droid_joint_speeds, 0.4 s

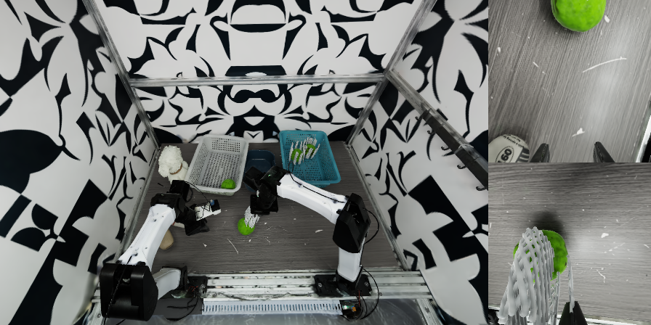R joints 50 110 98 -73 -6 50, 236 -1 131, -2 13 -99, 0 -99 -13, 2. L joints -3 69 51 -65 26 63, 191 216 121, 5 -45 -89, -93 -34 12, 31. Camera -127 63 907, 63 0 -78, -1 -100 0

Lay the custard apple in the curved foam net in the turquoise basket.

[0.02, -0.03, -0.05, 0.15, -0.09, 0.00, 1.00, 0.01, 0.00, -0.01, 0.00, 0.02, 0.00, 0.65]
